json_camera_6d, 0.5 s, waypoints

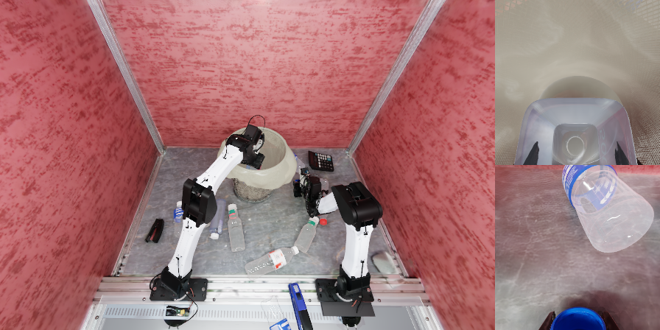R 264 93 1049, -16 -35 92, 98 -13 12, 30. L 33 -13 936, 25 23 94, 87 37 -33, 56. Camera 882, 1 -64 -77
{"right": {"position": [0.264, 0.093, 1.049], "rotation": [-0.077, -0.929, -0.362, 0.984, -0.129, 0.122], "gripper": 0.030}, "left": {"position": [0.033, -0.013, 0.936], "rotation": [0.425, -0.898, 0.110, 0.869, 0.372, -0.325], "gripper": 0.056}}

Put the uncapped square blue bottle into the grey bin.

{"right": {"position": [0.262, 0.093, 1.057], "rotation": [-0.081, -0.928, -0.364, 0.983, -0.135, 0.127], "gripper": 0.044}, "left": {"position": [0.039, -0.004, 0.950], "rotation": [0.445, -0.887, 0.123, 0.863, 0.389, -0.322], "gripper": 0.077}}
